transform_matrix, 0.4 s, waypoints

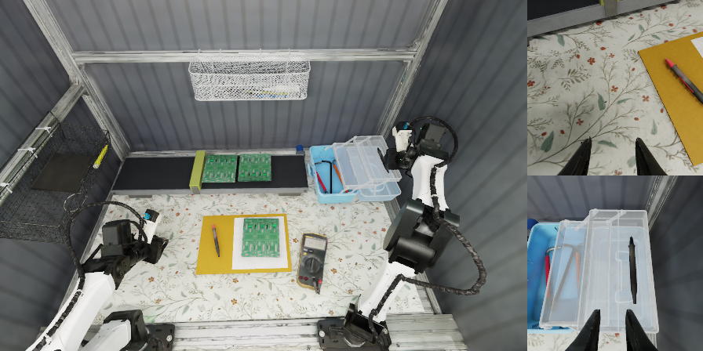R 489 -502 222, 71 1 -71, 1 -100 -1, 21. L 263 279 104, 65 -21 -73, -32 -95 -1, 37. Camera -118 -56 891, 63 -1 -78, -3 -100 -1
right matrix: 0.708 0.012 0.706 0.489 0.002 -1.000 0.015 -0.502 0.707 -0.009 -0.708 0.222; gripper: 0.021
left matrix: 0.692 -0.320 0.646 0.263 -0.242 -0.947 -0.210 0.279 0.680 -0.011 -0.734 0.104; gripper: 0.037

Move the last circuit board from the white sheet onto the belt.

right matrix: 0.699 0.014 0.715 0.489 0.008 -1.000 0.012 -0.502 0.715 -0.002 -0.699 0.227; gripper: 0.020
left matrix: 0.667 -0.347 0.660 0.267 -0.247 -0.938 -0.244 0.274 0.703 -0.001 -0.711 0.113; gripper: 0.038
